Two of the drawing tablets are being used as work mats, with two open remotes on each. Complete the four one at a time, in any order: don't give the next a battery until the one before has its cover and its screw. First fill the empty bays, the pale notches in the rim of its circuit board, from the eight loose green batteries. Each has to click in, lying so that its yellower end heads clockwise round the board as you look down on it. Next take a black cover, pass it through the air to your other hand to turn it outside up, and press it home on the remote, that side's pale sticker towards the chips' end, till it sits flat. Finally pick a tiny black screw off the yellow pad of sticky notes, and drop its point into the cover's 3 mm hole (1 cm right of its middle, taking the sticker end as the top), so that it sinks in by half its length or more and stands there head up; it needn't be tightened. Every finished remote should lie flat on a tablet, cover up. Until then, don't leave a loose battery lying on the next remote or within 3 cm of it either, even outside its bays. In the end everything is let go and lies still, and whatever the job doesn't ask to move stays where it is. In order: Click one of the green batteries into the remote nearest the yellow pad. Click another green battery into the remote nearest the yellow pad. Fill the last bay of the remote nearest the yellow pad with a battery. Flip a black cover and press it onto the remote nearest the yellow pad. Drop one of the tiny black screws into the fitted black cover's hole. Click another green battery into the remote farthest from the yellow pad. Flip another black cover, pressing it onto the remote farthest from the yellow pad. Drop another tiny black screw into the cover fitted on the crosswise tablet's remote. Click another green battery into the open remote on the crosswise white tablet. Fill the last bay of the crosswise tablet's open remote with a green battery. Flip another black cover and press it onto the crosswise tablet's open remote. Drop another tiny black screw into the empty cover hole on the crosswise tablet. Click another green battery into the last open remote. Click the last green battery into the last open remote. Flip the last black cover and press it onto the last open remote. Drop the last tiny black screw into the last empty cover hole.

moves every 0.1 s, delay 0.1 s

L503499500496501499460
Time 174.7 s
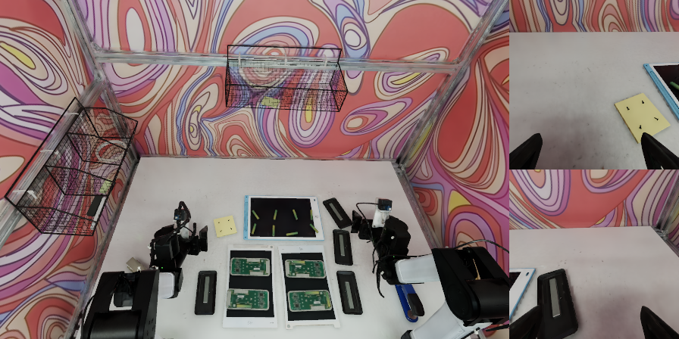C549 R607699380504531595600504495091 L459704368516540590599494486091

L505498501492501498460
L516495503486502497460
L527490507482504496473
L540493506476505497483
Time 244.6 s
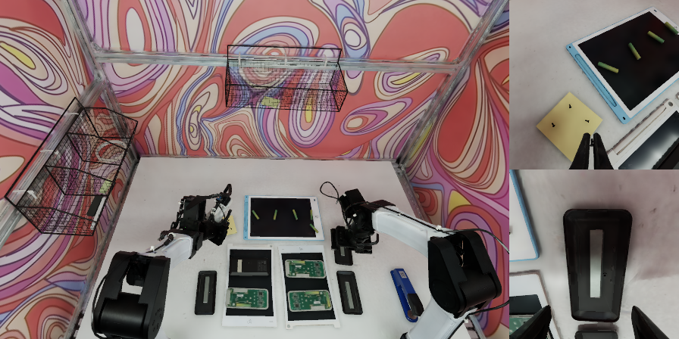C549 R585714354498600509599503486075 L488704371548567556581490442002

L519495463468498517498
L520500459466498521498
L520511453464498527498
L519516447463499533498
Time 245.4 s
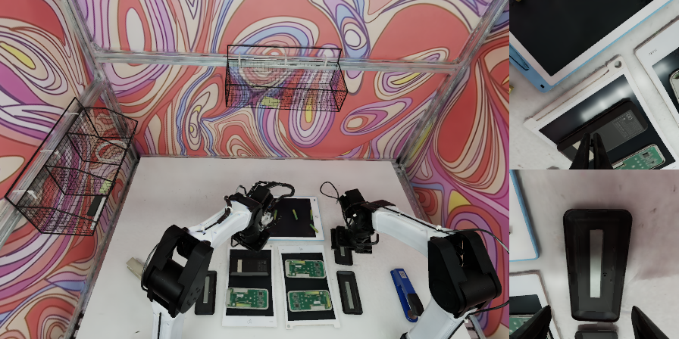C549 R585714354498600509599503486075 L509710351510599505581495442002

L489506486495498509498
L490504493497498506498
L492504494497499505498
L493502493497500504498
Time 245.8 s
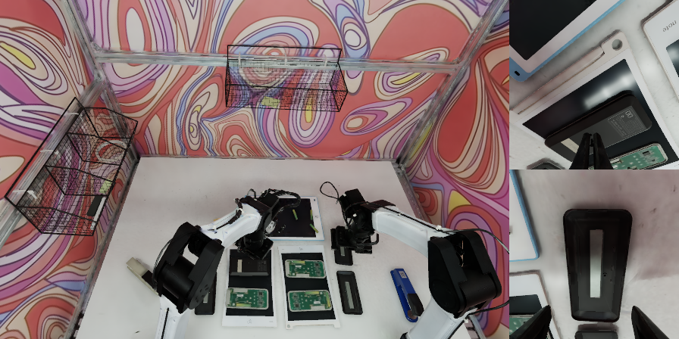C549 R585714354498600509599503486075 L509713347501600499582499442002

L493499494497500503498
L494497495498500503498
L495497495498500503498
L495497495498500503498
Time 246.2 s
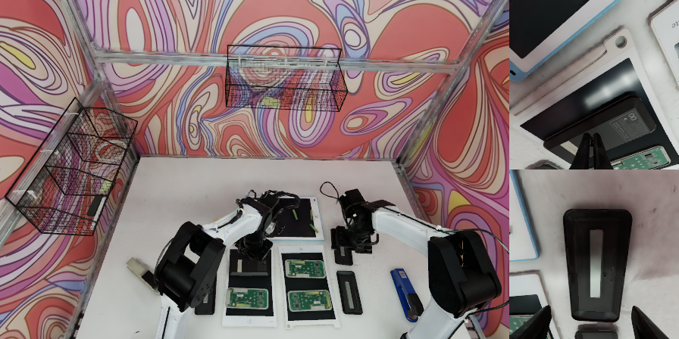C549 R585714354498600509599503486075 L508714347500600499582499442002

L495497496
L497497498
L499497499
L500497501
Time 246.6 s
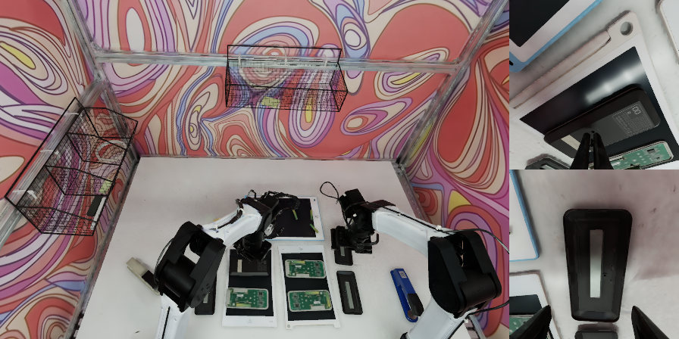C549 R585714354498600509599503486075 L507714346497600496582500442002

L501497502
L502497502
L502497503
L502498502
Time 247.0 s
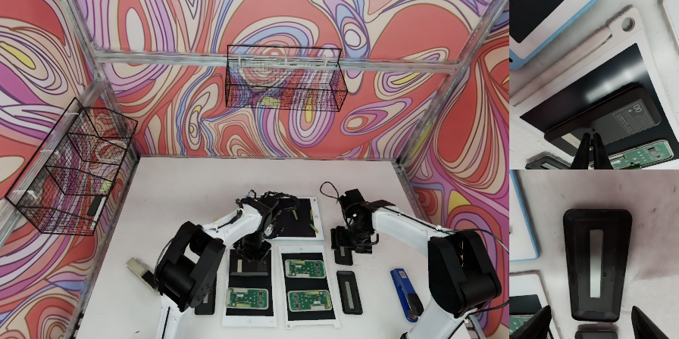C549 R585714354498600509599503486075 L506714345497600496582500443002

L501498502
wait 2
L501502500500491500498
L500505500500482501498
L500507499499484501498
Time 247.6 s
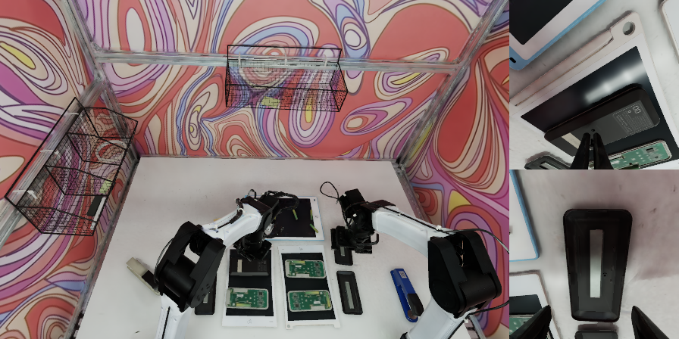C549 R585714354498600509599503486075 L506714346497600496584501446002

L500508499498489501498
L500510498498494501498
L500510498498497501498
L500510498498499501498
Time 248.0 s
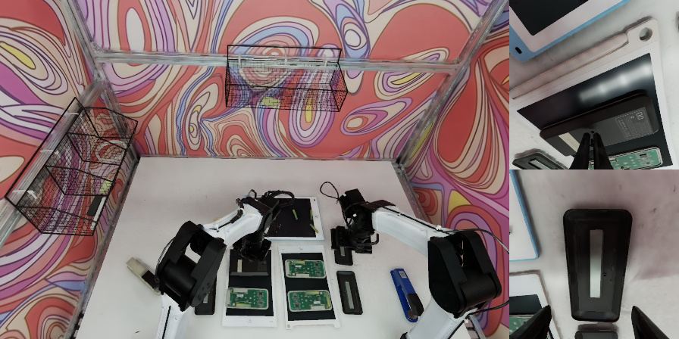C549 R585714354498600509599503486075 L506715346496600496589501455002

L499511498497499501498
L499510498
L500508498
L500506499
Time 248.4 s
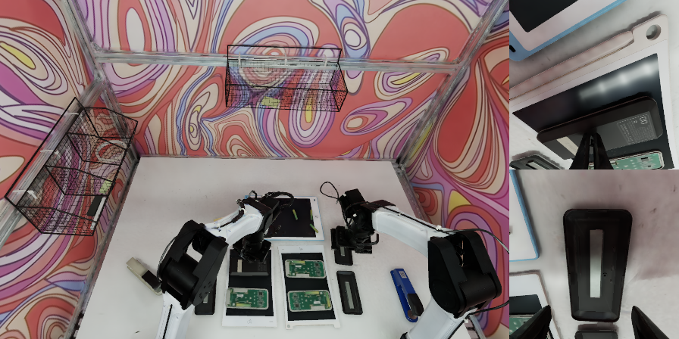C549 R585714354498600509599503486075 L506716345495600494590502456002

L501505499
L501505499
L501504499
L501503499
L500501500
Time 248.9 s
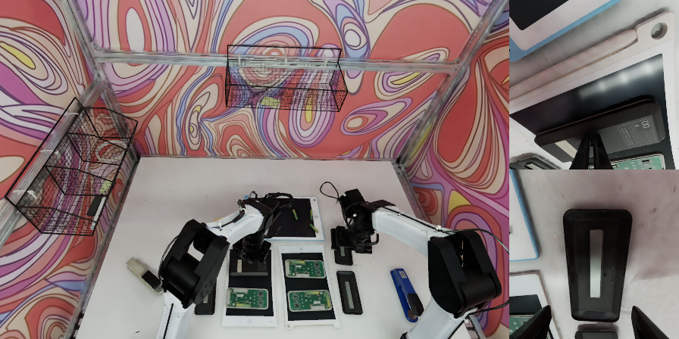C549 R585714354498600509599503486075 L506717345495600494590502456002

hold
L500501500500500500514
L500500500500500500509
L500499500500500500506
L500498501
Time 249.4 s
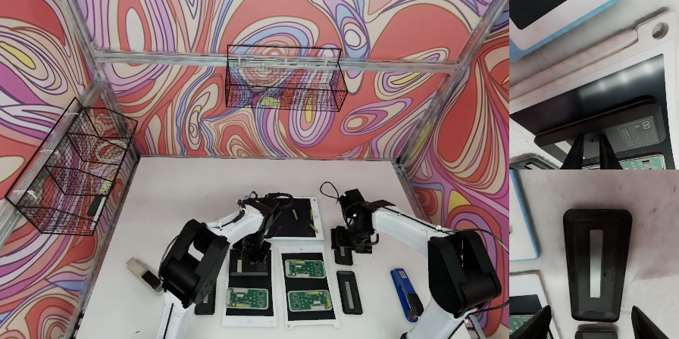C549 R585714354498600509599503486075 L506717345495600493590502456012

L500496501501500499500
L500494501
L500489501503500498500
L500484501504500497500
L500478501506500496500
L500472501507500495500
L499475500506500496500
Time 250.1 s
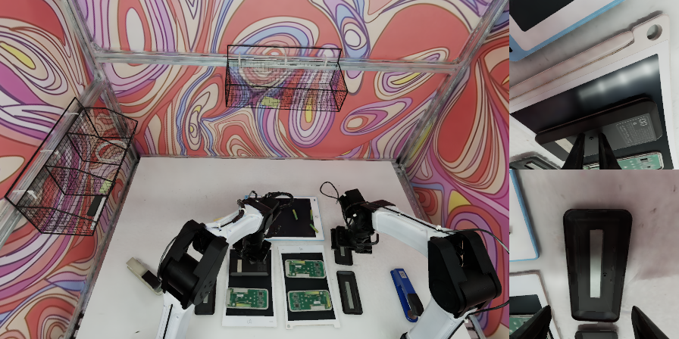C549 R585714354498600509599503486075 L506716345496600495590501456011

L499482500504500497500
L498490498
L497492497
L497492498
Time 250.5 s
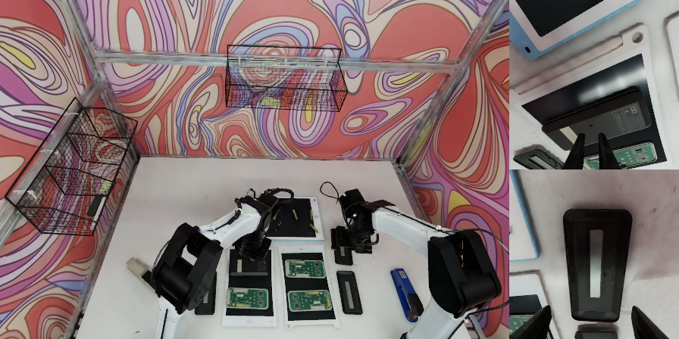C549 R585714354498600509599503486075 L507712346499600498590500456011

L497492498
L498493498
L498494499
L498497499
hold
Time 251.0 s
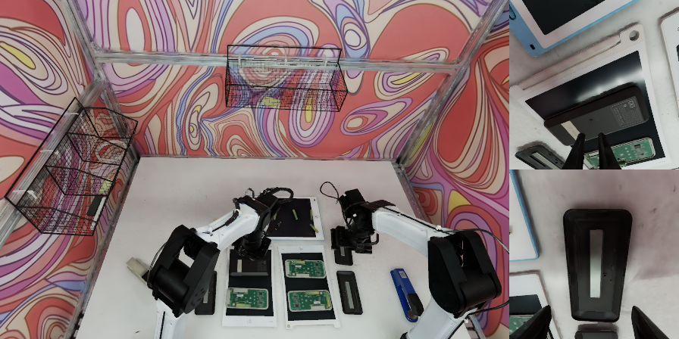C549 R585714354498600509599503486075 L507710345500600500590500456011

L498501499
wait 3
L500495499501500500500
L500490500503500499500
L502485511505487499513
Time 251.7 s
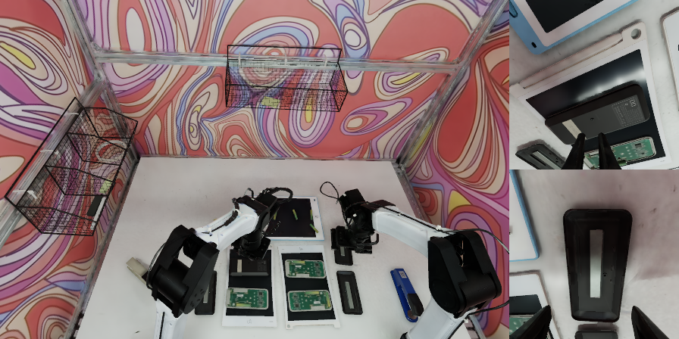C549 R585714354498600509599503486075 L506710345500600500590500456011

L503482522508474500513
L506484545510464501508
L507488564512458501500
L506500574512457502500
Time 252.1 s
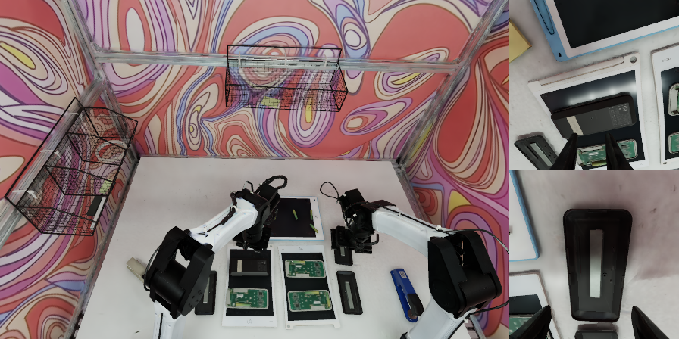C549 R585714354498600509599503486075 L508703353502600508597500477024

L503511572510456502500
L501517568509458502500
L502518567510459502500
L501522558510464501500
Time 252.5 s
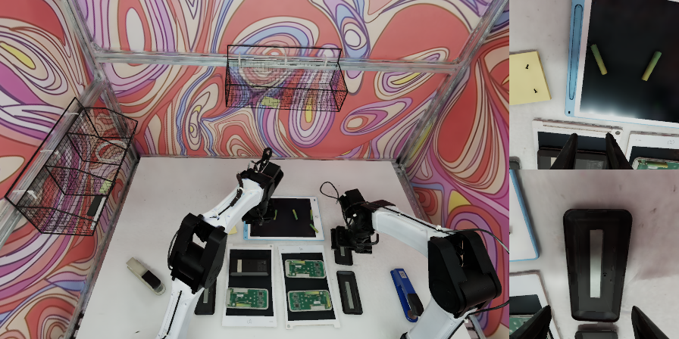C549 R585714354498600509599503486075 L512703376498598519598499518024

L501526549510468501500
L497528529506476502500
L497527518505483502500
L497520510503489502500
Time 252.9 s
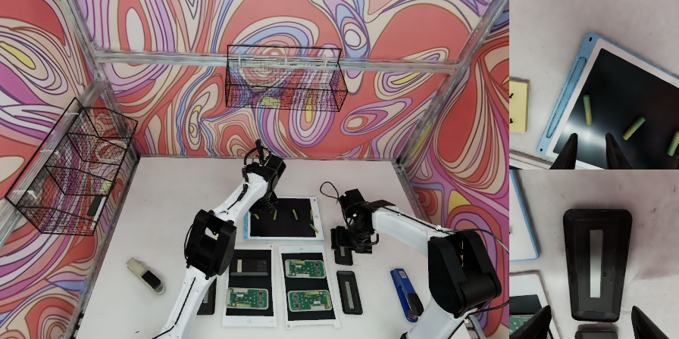C549 R585714354498600509599503486075 L513708389493596526590495544024

L498515509503493502500
L498513508503496502500
L498513508502497502500
L498513507502498503500
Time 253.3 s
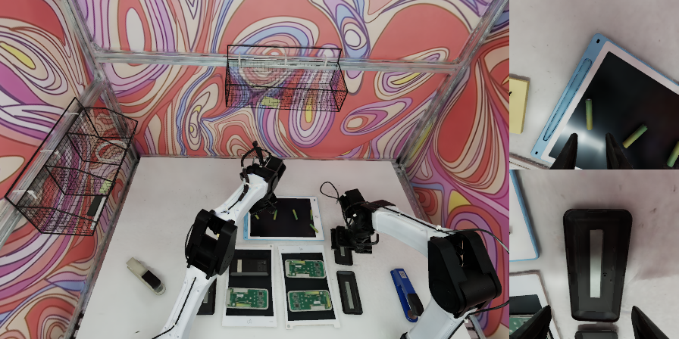C549 R585714354498600509599503486075 L513709389491596526587494549024

L498512507502498503500
L499511506501498502500
L500509504
L501504503
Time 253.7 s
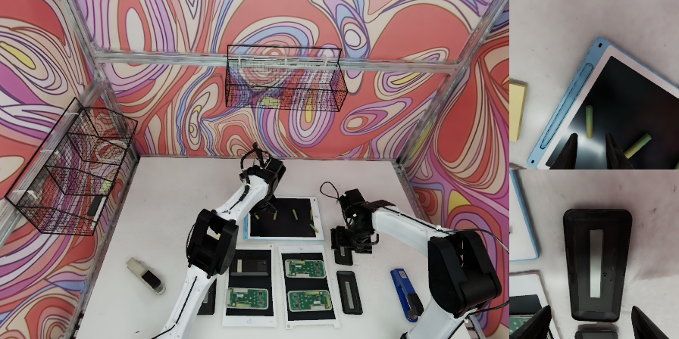C549 R585714354498600509599503486075 L512712390489596526586496551024

L501498503
L501495502
L501496501
L501497500
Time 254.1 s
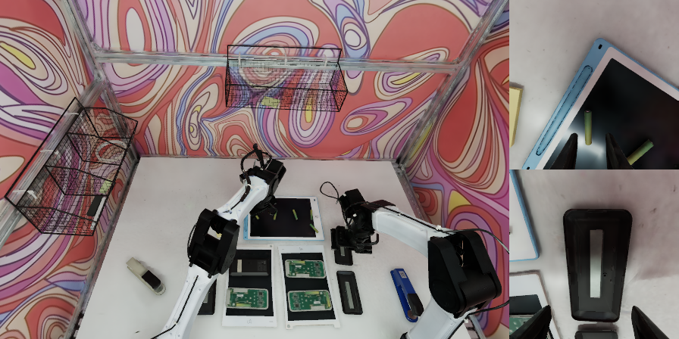C549 R585714354498600509599503486075 L512713391489596527586496551024

L500497500
L500498500
L500498499
L500498499
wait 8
L499506499499500501500
L499513499497500502500
L498517498497500502500
L498521497496500502500
L498523497496500503500
L498524496495500503500
L498523496495500503500
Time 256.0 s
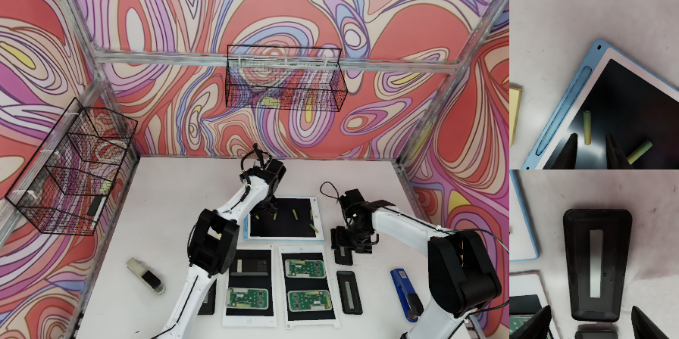C549 R585714354498600509599503486075 L512714391489596527586496551024

L498522497496500502500
L498518498497500502500
L499517498497500502500
L498517497497500502500
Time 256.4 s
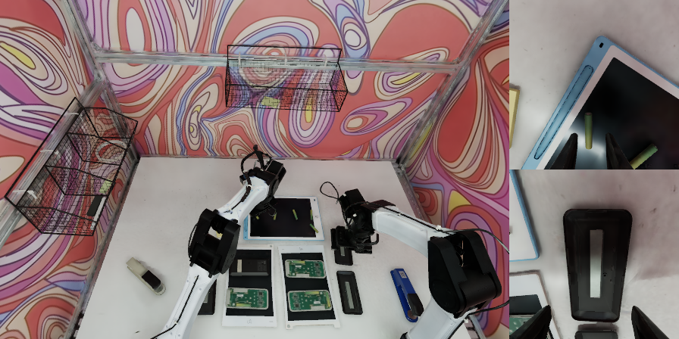C549 R585714354498600509599503486075 L512715391488596526586497551024

L498516498497500502500
L499511498
L499505499
hold
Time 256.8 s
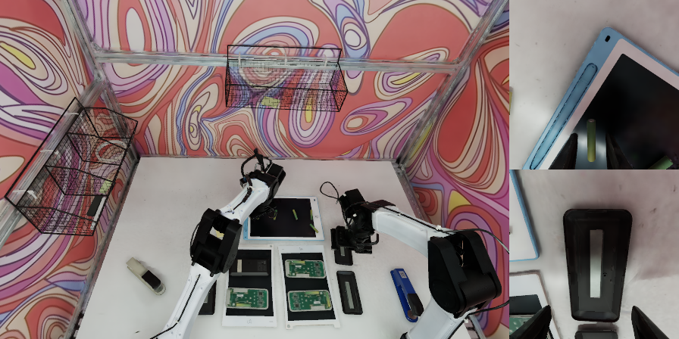C549 R585714354498600509599503486075 L512719390486596523586500551024

hold
hold
L500498501
hold
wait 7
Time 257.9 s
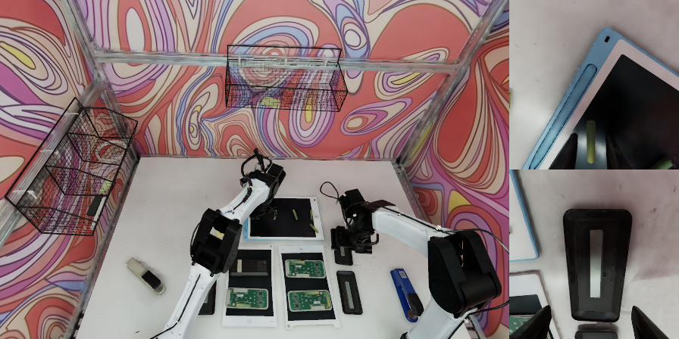C549 R585714354498600509599503486075 L512719390487596524586499551024

hold
hold
L500500499499500500475
L500500499500500500475
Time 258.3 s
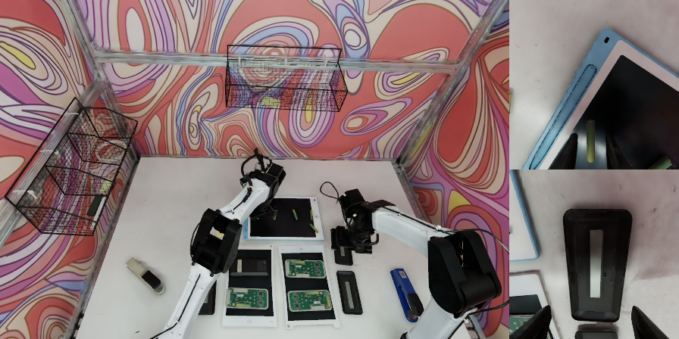C549 R585714354498600509599503486075 L512719390486596524586499551016

L500501499500500500492
L500502499500500500494
L500502499499500500494
L500502499499500500494
L505491493498517501494
L509481487497533502494
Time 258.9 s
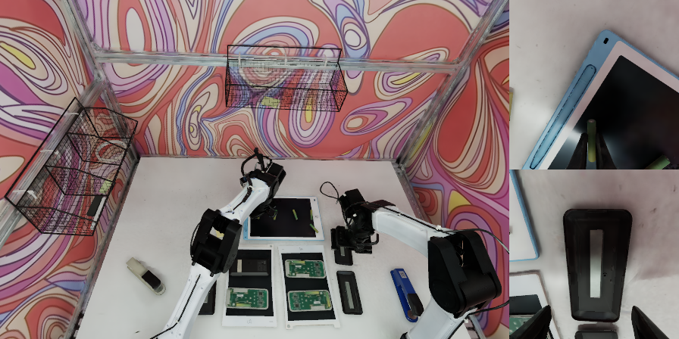C549 R585714354498600509599503486075 L512719390486596524586500550006

L522472468497549501494
L536463451497559499494
L550459440499563496494
L562458438502566492494
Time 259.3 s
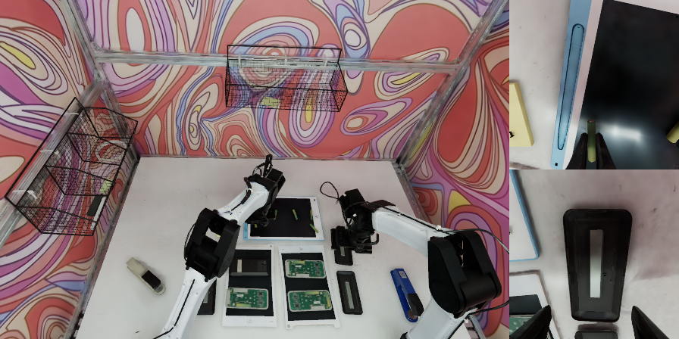C549 R585714354498600509599503486075 L513717379490598519599508512006

L563465436503564491494
L559473436503562491494
L557479435504560491494
L557481434504559491494
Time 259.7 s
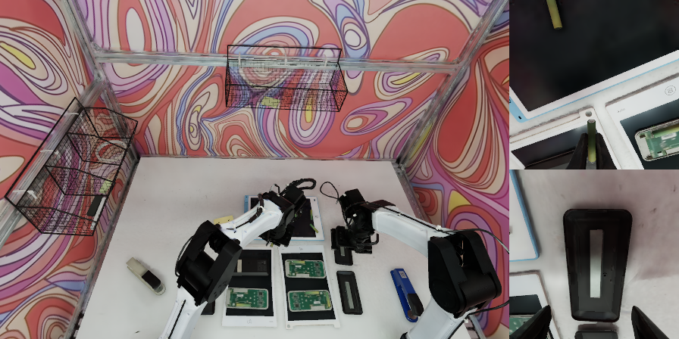C549 R585714354498600509599503486075 L528710357505598517588503452006

L558482433505558490494
L559483433506557488494
L557487432506553488494
L555490432505550488494
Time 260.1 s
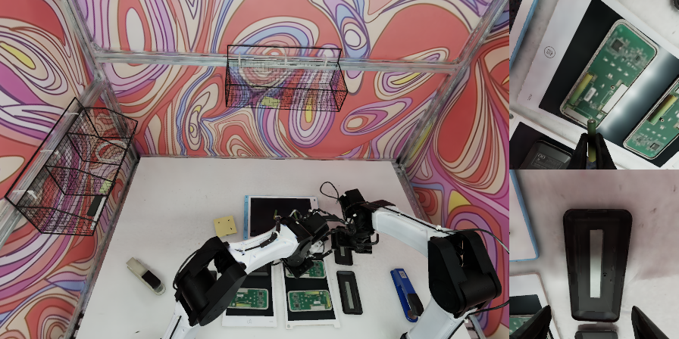C549 R585714354498600509599503486075 L542710335516598510548501412006

L549494441504540488494
L543497448503531489494
L531499465501519490494
L522501477500511492494
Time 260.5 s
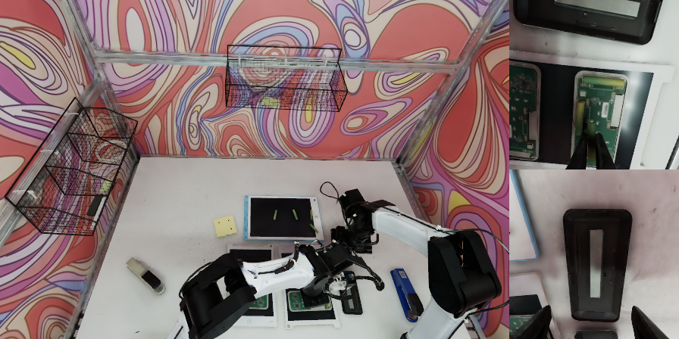C549 R585714354498600509599503486075 L553713316523597504511502401006

L515503487499506494494
L511505491498504496494
L509504493498503497494
L508503493498503497494
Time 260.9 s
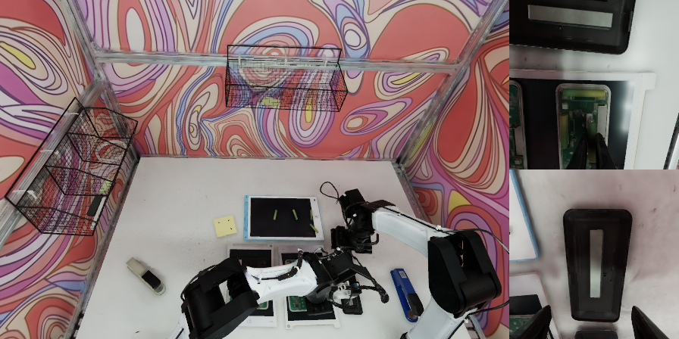C549 R585714354498600509599503486075 L555715314525597504506502400006

L508500493498503496494
L508498493498503496494
L508499493498503496494
L508498493498503496494
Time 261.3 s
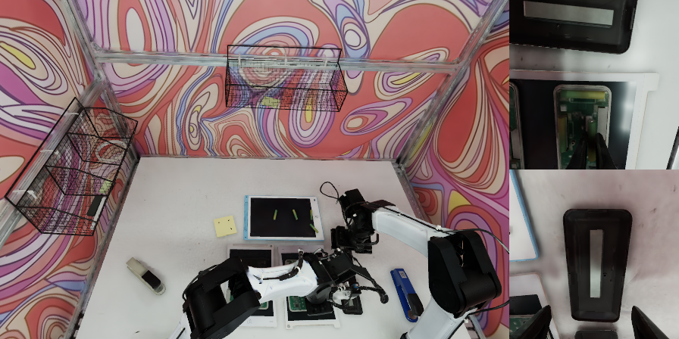C549 R585714354498600509599503486075 L555716313525597504506502400006

L507498493498503497494
L506498494499502498494
L504498496
L502499498
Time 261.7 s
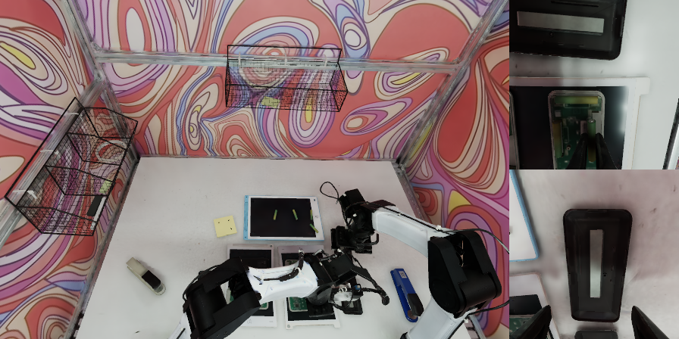C549 R585714354498600509599503486075 L557716312527596502504501400006

hold
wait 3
L499502500
L499504500500500501494
L499505500
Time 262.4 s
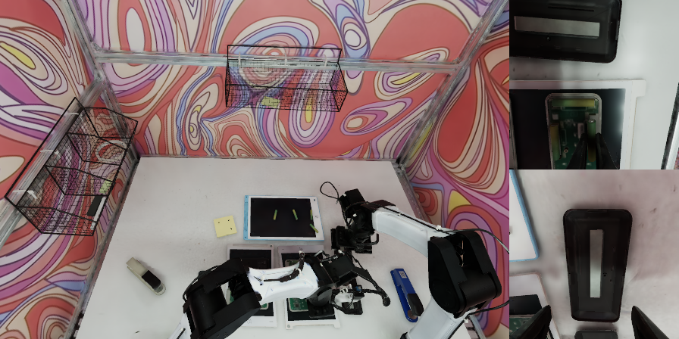C549 R585714354498600509599503486075 L557716312528596501504500400006

L499506500499500502494
L499507500
L498508499
L494512498499500504494
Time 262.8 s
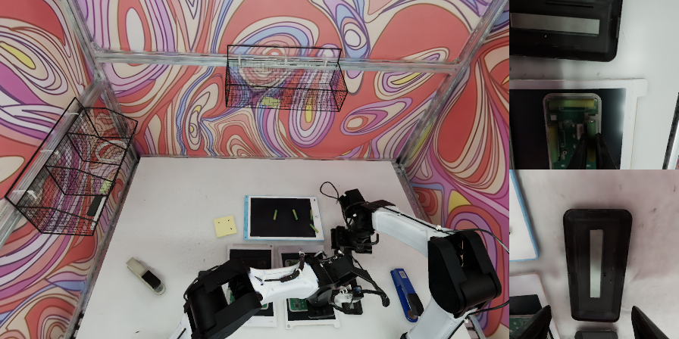C549 R585714354498600509599503486075 L557717311527596501504500400006

L489517496498500507494
L483524494497500510494
L476530492496500513494
L466539489494500518494
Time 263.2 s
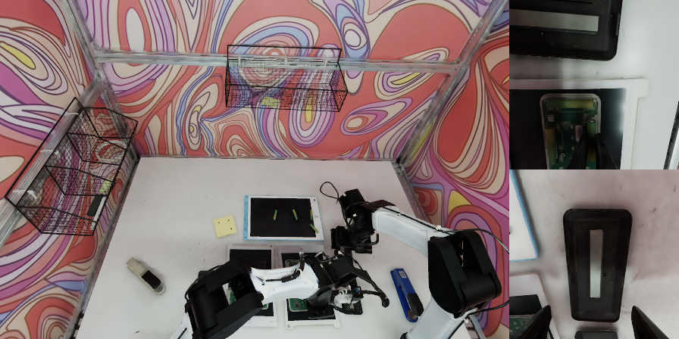C549 R585714354498600509599503486075 L557717311527596501504500400006

L456548485493500523494
L456547486493500523494
L456547486493500522494
L456545485493499522494
L458542486493499521494
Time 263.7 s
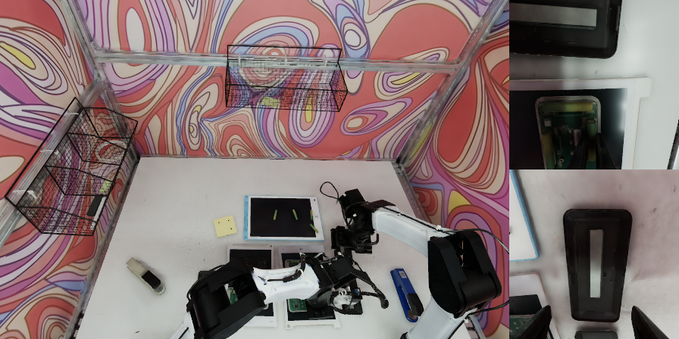C549 R585714354498600509599503486075 L556719311526597500503499400006

L458542486493499521494
L458542486493499521494
L458542486494499521494
L458542486494499521494
R501508498498500499500 L468533489495499516494
R501516496495500498500 L478524492496500511494
R502520494494500498500 L489512496498500506494
R502521493493500498500 L499501500500500500494
R502514495496500498500 L499500500500500500514
